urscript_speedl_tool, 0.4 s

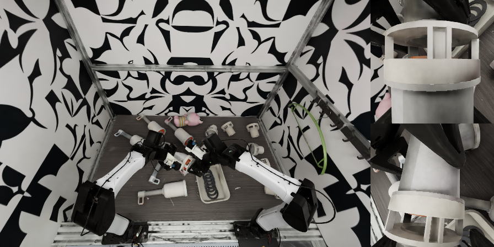R 69 711 348, -56 81 16, 51 19 84, 79. L -8 728 388, 77 62 16, -39 65 -66, 71. Camera 900, 3 76 65, 100 -4 0

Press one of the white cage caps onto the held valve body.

speedl(in_tool([-0.050, -0.001, -0.084, -0.01, -0.01, 0.01]), a=5) # right
rq_move(21) # right
speedl(in_tool([-0.050, 0.002, -0.035, 0.06, 0.11, -0.10]), a=5) # left
rq_move(88) # left
